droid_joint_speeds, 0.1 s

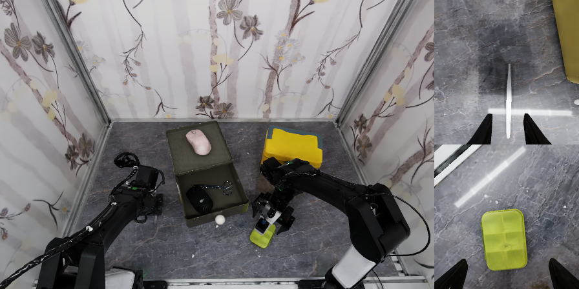R joints 29 98 65 -64 -20 -113, 201 -121 71, -28 24 -93, 63 78 1, 89. L joints -9 75 40 -37 -3 -11, 264 276 61, 33 2 -94, 4 -100 -1, 31. Camera -119 61 886, 63 -1 -78, -1 -100 1

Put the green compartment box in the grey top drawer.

[0.00, -0.01, 0.00, 0.00, 0.00, 0.00, 0.06, 0.00, 0.00, 0.00, 0.00, 0.00, 0.00, 0.68]
